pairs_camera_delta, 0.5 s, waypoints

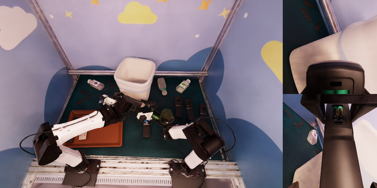R -4 78 816, -80 -48 35, 35 -85 -39, 78. L -130 23 806, -12 -46 88, 36 -84 -40, 49. Camera 895, -1 -61 -79

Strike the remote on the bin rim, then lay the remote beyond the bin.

R: position x=-16 y=-15 z=+5 rotation rx=+2.0 ry=-1.4 rz=+0.5 grip=-1 | L: grip=-43
